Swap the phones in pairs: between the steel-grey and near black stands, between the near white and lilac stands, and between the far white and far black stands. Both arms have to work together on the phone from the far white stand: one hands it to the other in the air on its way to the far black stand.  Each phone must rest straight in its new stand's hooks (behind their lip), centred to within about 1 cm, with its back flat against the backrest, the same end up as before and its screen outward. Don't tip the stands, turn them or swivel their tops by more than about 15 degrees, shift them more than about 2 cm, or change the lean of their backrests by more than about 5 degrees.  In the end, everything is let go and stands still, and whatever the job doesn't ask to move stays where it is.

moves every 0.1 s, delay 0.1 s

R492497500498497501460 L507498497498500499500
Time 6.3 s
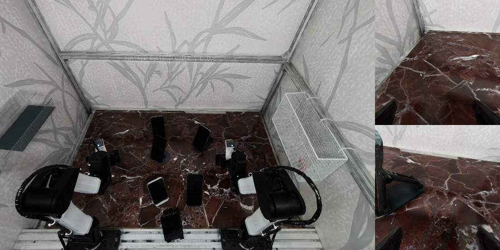C550 R554702375495541591599489510095 L398701373464537585593512535095

R484495500497494502460 L513496494497499497500
R472488501495489504473 L524491489494499495500
R460478505495484507492 L528486486493497494500
R453473506493481508500 L530486482491495493500
R450476502491481509500 L528491478488493493500
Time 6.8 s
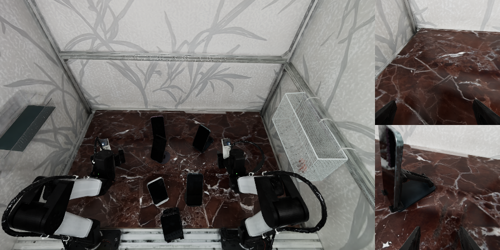C550 R546698376483546587597493522048 L410696370470542586595507530095

R450482497488480508500 L527497472485492493500
R450485494487480508500 L525498469484492494500
R465489494490486507500 L512501475487492497500
R466486494491486507500 L510499474487492497500
R464484494490485507500 L514497472487492497500
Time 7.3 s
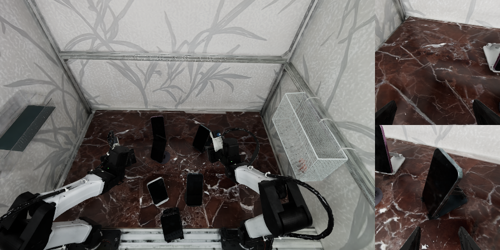C550 R531693376463554576591504541048 L423693363473556578595503531095

R467482496493487506500 L514493476490493498500
R465480497493486507500 L517489475491493497500
R465486494491486506500 L515490471489492497500
R467488494491487506500 L514490472490493498500
R466487494491487506500 L516489471489493498500
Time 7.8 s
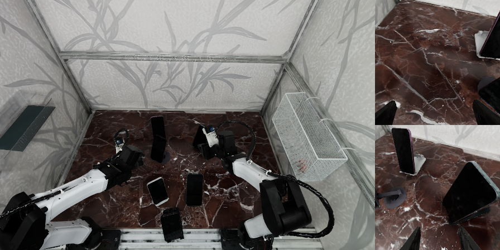C550 R519686376449556565583513555048 L436688356478566571595497532095

R467487493490486506500 L514492469488492499500
R467487494490486506500 L517491468487493500500
R465485493491486507500 L518490466487493500500
R465486491491485506500 L517491465486493500500
R465487491490485506500 L517492464486493499500
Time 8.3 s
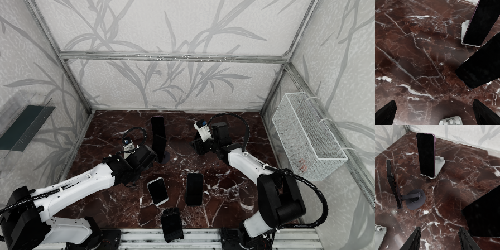C550 R510682375438558553574521563048 L448682348481575564594494534095

R466486492490485506500 L517493463485493499500
R466486491490485506500 L517493462485493500500
R467487490490485506500 L517493462485493500500
R467488489490484506500 L517496461485493501500
R469490489491485506500 L514499461485493502500
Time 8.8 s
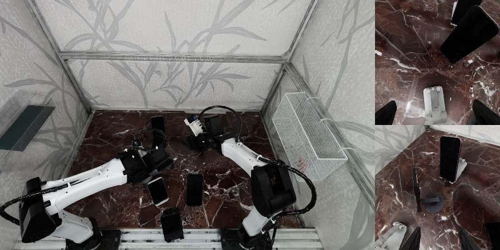C550 R497677375427558536561533572048 L464677337487585552592490539095

R472491489491485505500 L511501464485493503500
R477493489493487504500 L504502470488494504500
R480497491495491503500 L500504474489494504500
R483501492496493503500 L497506477490495505500
R484502494497495502500 L497506479491496505500
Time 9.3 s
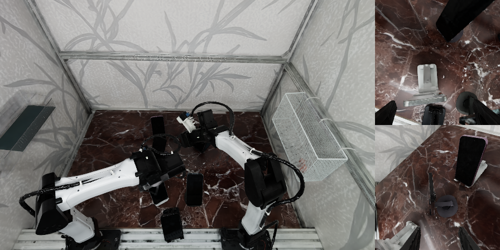C550 R491676374422558525553539575048 L472677329489590541590491543095

R485502497498496502500 L496506482492496506500
R486499499499497503500 L495504484493497506500
R487496501500497503500 L494503486494497506500
R487495502500498503500 L493503486494498506500
R487495503500498503500 L493503486495498506500
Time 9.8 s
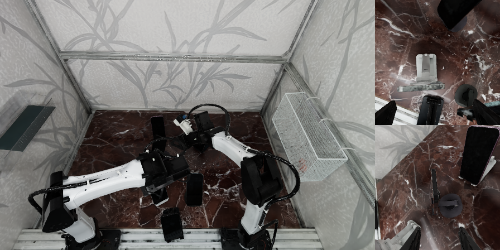C550 R487680373422559521551541575048 L475679324489593535588493547095

R487495503501498503500 L493503487495498507500
R489494503501498503500 L491502489495499507500
R491494502501499503500 L489501491496499507500
R492493502 L487500492497499507500
R493493501 L486500493497499507500
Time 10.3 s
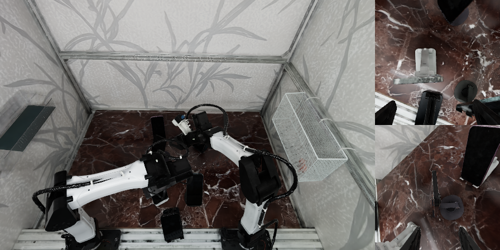C550 R486680373421558521551541576048 L477680323489594532588494548095

R493494501 L486500493498499507500
R494495500 L486500493498499507500
R494495500 L487500494498500507500
R496496501 L489500496498500506500
R497497501 L492500498499500504500
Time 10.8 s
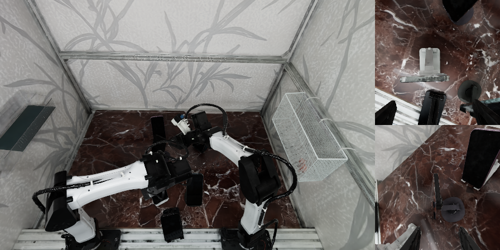C550 R485679374421557521550541576048 L475680321486594531588497548095

R498498500 L496500499
L498500500
hold
hold
hold
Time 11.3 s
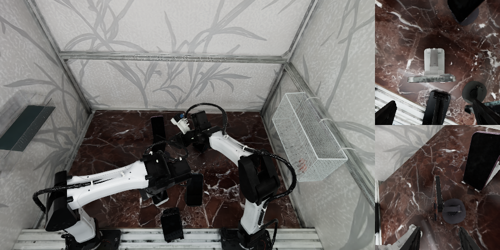C550 R484678374420556521549542576048 L474680320483594530588500548095

hold
R491507504499496500500 L497509504
R483512508498493501500 L495517507501500501500
R479516508497492501500 L492522508
R486515502497493500500 L494517508
R489511497498495500500 L497514510
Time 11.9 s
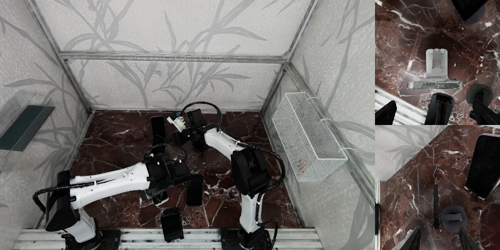C550 R478683378418555515544545578048 L472686321481594529587503549095

R491507497499497500500 L499512509
R490507498 L498512509
R491508499 L498510508
R492507500 L498509508
R493505502 L498509507
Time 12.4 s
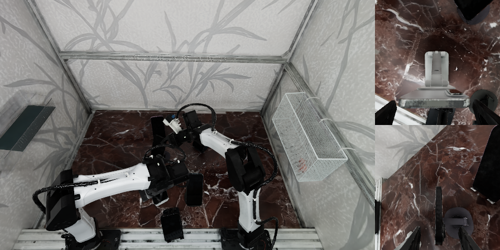C550 R474685377417555512541546579048 L471690323482594529587502549095

R493505503 L497509507
R493505503 L497509507
R496505503 L497506506
R499504503 L498504505
R501502503 L498502504
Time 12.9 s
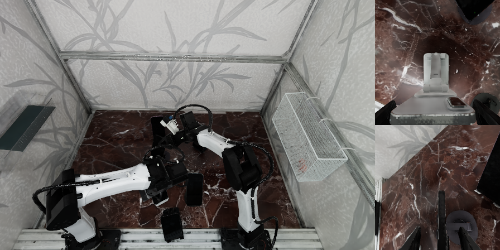C550 R472686377417554511540546579048 L471692324482594529587501549095

R501501503 L498502504
R501501503 L497502503
R501502503 L497502503
R501502503 L497501503
R501502502 L499499502
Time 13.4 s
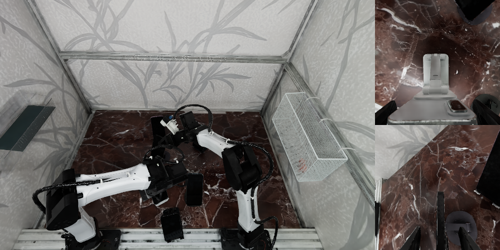C550 R472687377417555512541546579048 L470693324482594530588502548095

R501501501 L500498501
L500498500
L500498500
hold
hold
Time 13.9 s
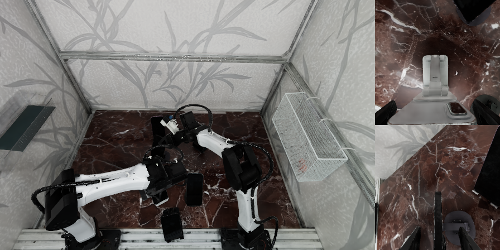C550 R472687377418555512542545579048 L470693325483594530588501548095

hold
hold
R500500500500500500460 L500499500500499500463
R500500500500500500460 L500499500500499500463
R500500500500500500472 L500499500500499500481
R500500500500500500489 L500499500500499500488
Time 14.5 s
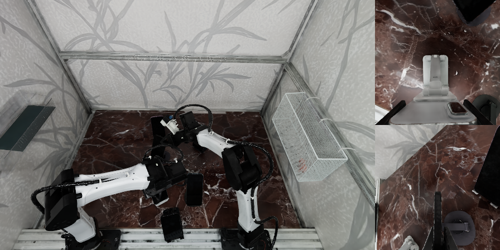C550 R472687377418555513542545579011 L470693325483594530588501548071

R500500500500500500490 L500500500500499500488
R500500500500500500490 L500499500500499500488
R499496500501499501490 L500498500
R498491500502499502490 L500496501
R498485501502498503490 L500492502
R497479502503498504490 L501488502501500499490
R498472503503498503490 L501481502
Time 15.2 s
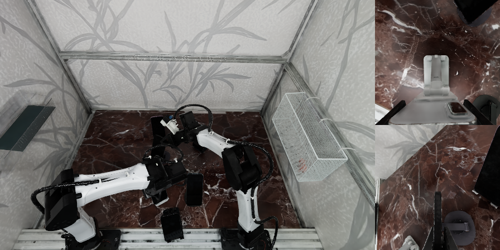C550 R472686378418555513542545579011 L470692325482594530588501548071

R499467502502498503490 L501476500
R501459501502498503490 L500466499
R503454500501498502490 L499460498
R510462490502494502490 L500454498500504500490
R516470480503490501490 L500452499498508501490
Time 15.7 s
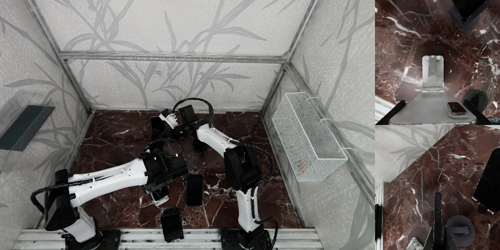C550 R470676380417555513541544580011 L472680326485594531588498548071

R518481475503488501490 L499461498498509502490
R526481469504485501490 L496466504497514503490
R532481464505482502490 L494471511495518504490
R527481467505484503490 L495478511496516503490
R530484466505482503490 L498484519496519502490
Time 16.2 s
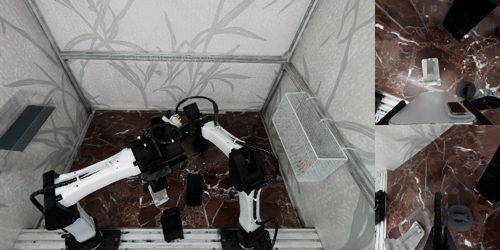C550 R479676373419558504533540585011 L471664330490594534593496537071

R533488464505481503490 L499492525496523503490
R527489467503483503490 L502495521496520502490
R530489468503484504490 L505499529498522501490
R530489467504483504490 L509504534498525500490
R525487469503485505490 L512505530498522498490
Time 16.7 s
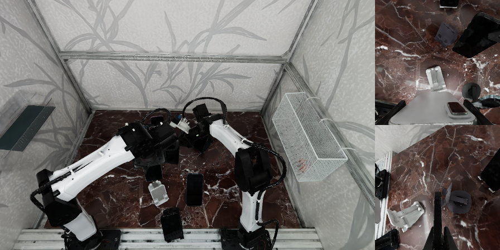C550 R489678368421561495521535591011 L467661338491594532598502520071

R527488468502485505490 L513506537500523497490
R528488467502484505490 L516506539501525496490
R524488468501486505490 L517505534501523496490
R527489467501485505490 L517507540502523495490
R528490465501484505490 L518508543503526495490
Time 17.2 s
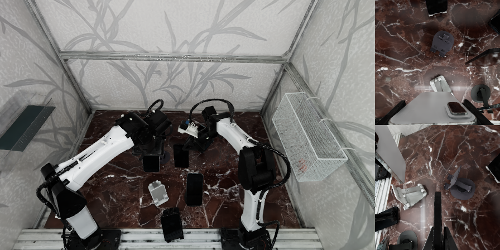C550 R500680363424563486506528596011 L465665351497595530600505497071

R524490467499487505490 L518506538503522494490
R521491470498489504490 L518506542504524495490
R518493472498490503490 L519505543504526494490
R514493474496492503490 L520503537504523494490
R510493477495495502490 L518504536504522494490
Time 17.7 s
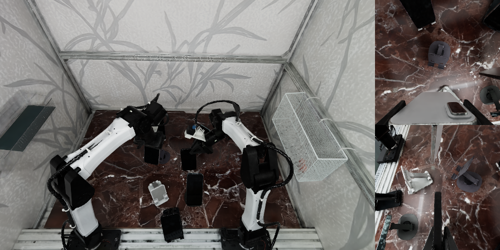C550 R508680359426564479492522597011 L465670364504596528597504474071

R507493480494497502490 L518504531504521494490
R504493481494498502490 L518504531504520494490
R504493482493499502490 L517503527504517494490
R504493483493500501490 L517504522503513495490
R504493483492500501490 L518504517503509495490
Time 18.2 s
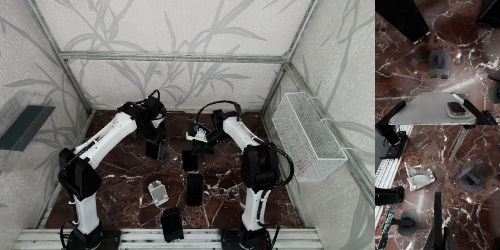C550 R509680357426564478489521597011 L466674371509596525591503458071

R503493484493500501490 L518505515503506495490
R502492488495500502490 L517505514503505495490
R501492491497500502490 L517505514503504494490
R499493495498501502490 L517506514502504494490
R498495498 L517507514502503495490
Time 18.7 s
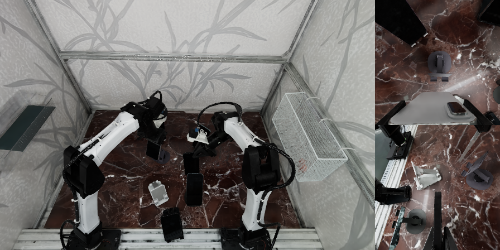C550 R510679354427563474489527596011 L467676372509597524589503455071

R498498500 L515505513502503495490
L515501512503503495490
L514497512504503494490
L514496512504503494490
L514496512504503494490
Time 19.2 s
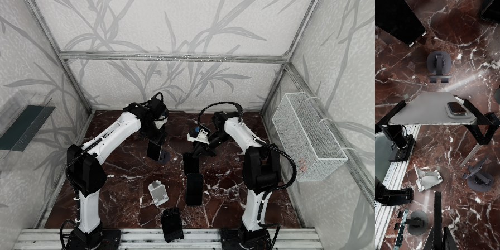C550 R510678353426562474489527596011 L467679373508597522589503455071

L514496511504503494490
L512497510504502495490
L509499507503501496490
L506500504
L503500501
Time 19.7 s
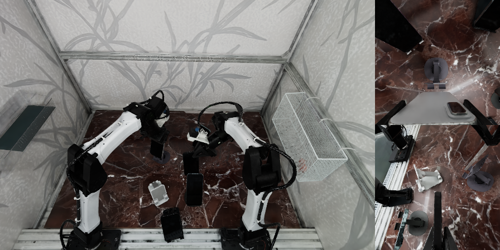C550 R510678353426562474490527596011 L471677376514596526588500453071

hold
L500501499
L499501498
L499502499
L499501499
L498501499
L499501499
L499501499
L499501499
L499501499
L499501499
L499501499
L499501499
L499501499
L499501499
L500511500498500501490
L500519502496500502490
L501525503496500502490
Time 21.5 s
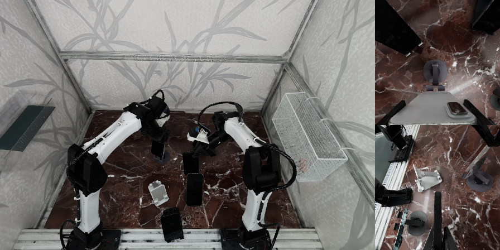C550 R509678354426562475490527596011 L471679376514596525588500453071

L502521504497500502490
L502515503498500501490
L503510504
L503509504499500500490
L502510503
